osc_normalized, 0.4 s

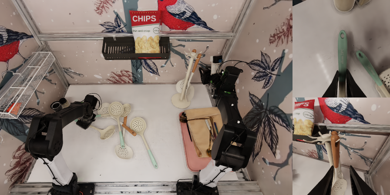R 520 -367 346, 95 28 -12, 28 -96 -1, 38. L 356 320 51, 17 37 -91, 91 -41 1, 15. Camera -113 -56 874, 64 0 -77, -1 -100 0

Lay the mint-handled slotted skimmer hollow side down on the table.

[-0.123, 0.128, -0.101, 0.016, -0.012, 0.114, 0.20, 0.020, -0.113, 0.197, -0.121, 0.002, -0.005, 1.00]
